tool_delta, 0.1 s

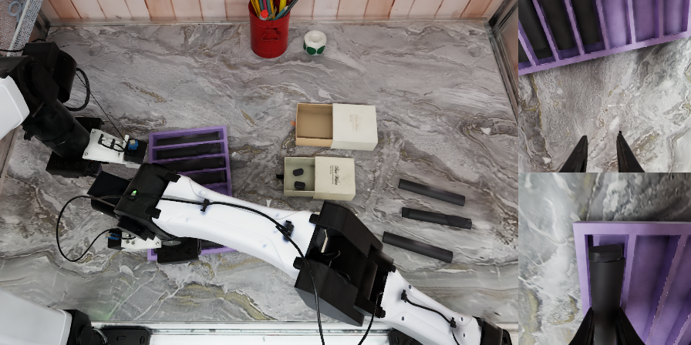R -141 666 152, 1 100 -1, -11 1 99, 21. L -296 596 275, 7 100 -1, -10 -1 -100, 28. Camera 693, -1 92 40, 100 1 0

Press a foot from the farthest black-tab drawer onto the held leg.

R500500497500500500515 L500500500500500500493
